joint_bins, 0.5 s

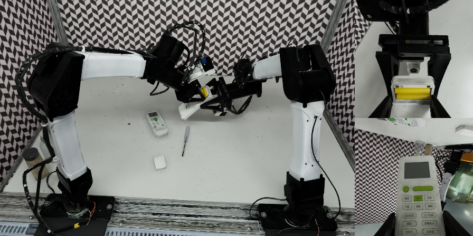R joints 14 115 78 -38 -80 91, 334 -41 162, -22 96 -17, -94 -26 -22, 55. L joints -40 95 73 -19 18 32, 326 -33 194, 34 -69 -64, -94 -27 -22, 47. Camera -393 4 707, 75 4 -66, 5 -100 0

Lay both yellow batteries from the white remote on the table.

128 129 129 127 128 126 35 127 128 127 130 126 127 127
